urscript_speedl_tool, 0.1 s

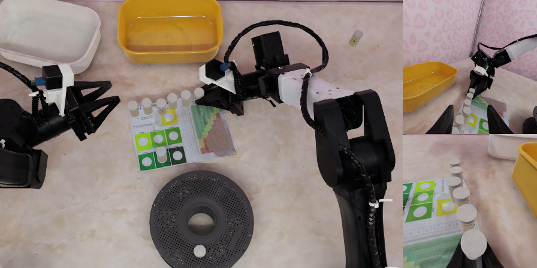R 18 856 447, -90 43 0, -1 -1 100, 20. L -162 726 385, 87 -3 49, 47 -23 -85, 42. Camera 877, 2 92 38, 100 -2 0

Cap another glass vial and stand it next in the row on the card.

speedl(in_tool([0.000, 0.000, 0.000, 0.00, 0.00, 0.00]), a=5) # right
rq_move(102) # right
speedl(in_tool([0.000, 0.000, 0.000, 0.00, 0.00, 0.00]), a=5) # left
rq_move(139) # left
